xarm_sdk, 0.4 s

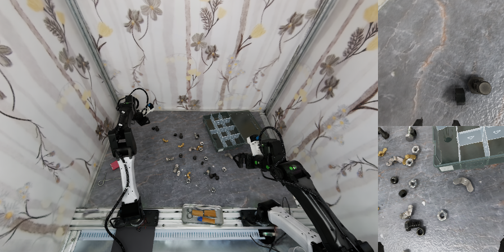R 230 -213 204, 58 32 -75, 20 -95 -25, 96. L 567 341 83, 38 -34 -86, -72 -69 -5, 25. Camera -130 69 884, 63 -1 -77, 0 -100 2
right.set_servo_cartesian([229.8, -213.3, 204.0, -161.4, -37.9, 0.2])
right.set_gripper_position(846)
left.set_servo_cartesian([566.5, 340.6, 82.6, -176.9, -30.3, -48.0])
left.set_gripper_position(225)

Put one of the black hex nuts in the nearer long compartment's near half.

right.set_servo_cartesian([229.8, -213.3, 203.9, -161.4, -37.9, 0.2])
left.set_servo_cartesian([543.8, 330.5, 78.4, -180.0, -22.8, -43.2])
left.set_gripper_position(221)
